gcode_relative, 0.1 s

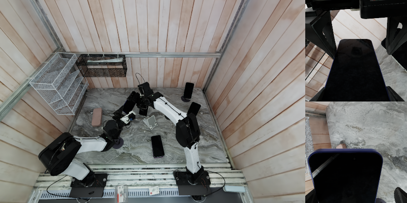R 431 58 207, 40 64 -66, -16 -66 -73, 93. L 370 103 198, 96 -26 -1, -17 -61 -77, 71. Camera -128 -63 888, 64 -1 -77, -2 -100 0

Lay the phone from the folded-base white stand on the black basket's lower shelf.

T1 G91 G1 X0.4 Y-6.2 Z-9.7 A-6.3 B-1.4 C-3.4 S93.2
T2 G91 G1 X14.0 Y26.3 Z12.3 A-4.8 B1.5 C1.9 S29.8
